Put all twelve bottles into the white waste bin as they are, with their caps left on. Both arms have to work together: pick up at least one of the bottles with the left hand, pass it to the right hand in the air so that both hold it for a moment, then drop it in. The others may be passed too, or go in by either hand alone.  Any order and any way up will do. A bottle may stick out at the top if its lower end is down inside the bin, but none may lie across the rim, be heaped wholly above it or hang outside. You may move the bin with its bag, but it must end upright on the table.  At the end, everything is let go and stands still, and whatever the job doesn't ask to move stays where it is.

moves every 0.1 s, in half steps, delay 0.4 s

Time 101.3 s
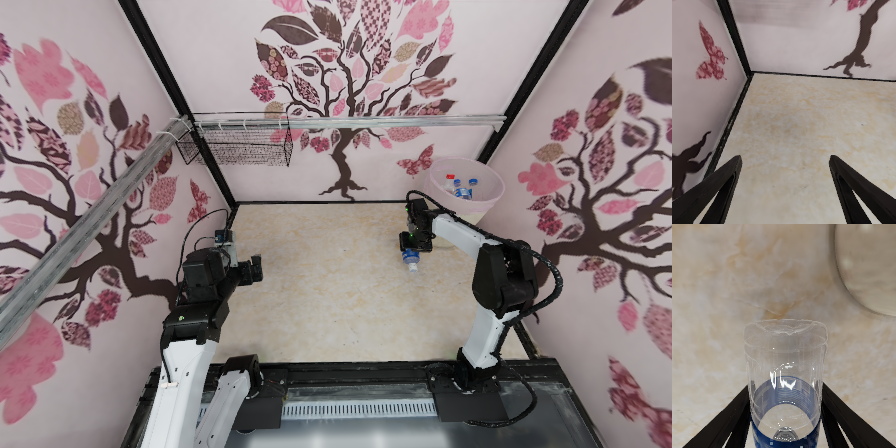C550 R572678371501597525600500495059 L433636330490553584599500511089

R524290535556494495490
R529284536557496494490
R542284538559500496490
R550288542559502496490
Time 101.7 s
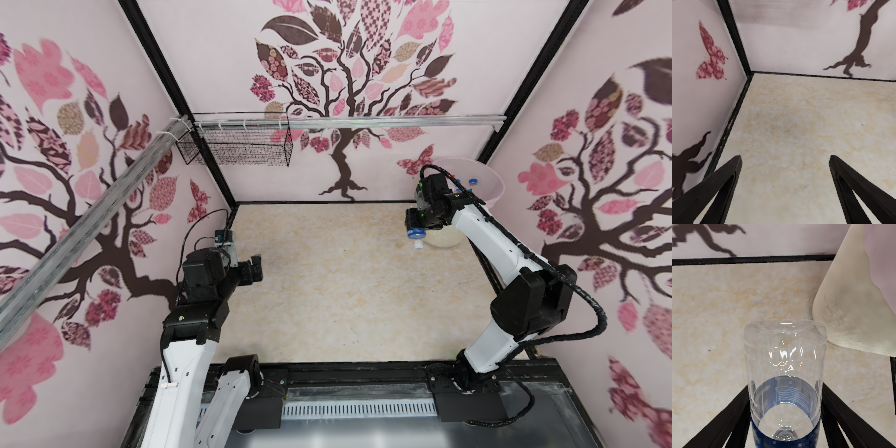C550 R571646377497585552600503501059 L433636330490553584599500511089

R559300555560506494490
R560318573562506493490
R569368609562508493490
R577398638566508495490
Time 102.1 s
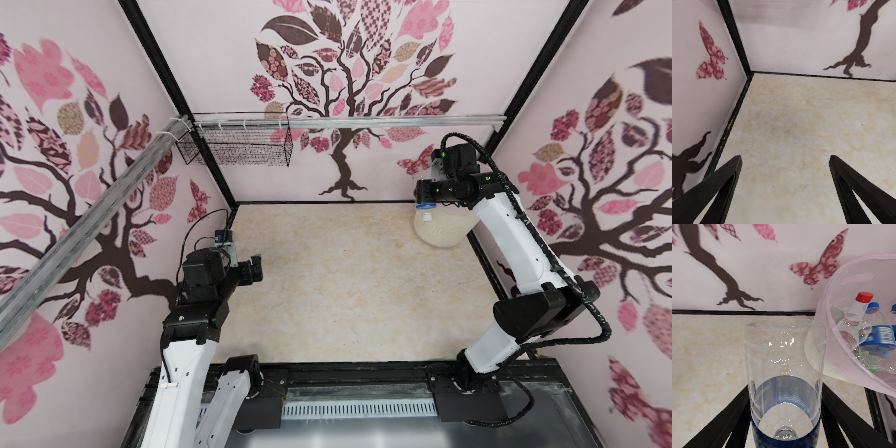C550 R573614384495567574600503505059 L433636330490553584599500511089

R584450643569508495490
R585478635573508497490
R576506598566506498490
R567496569563506498490
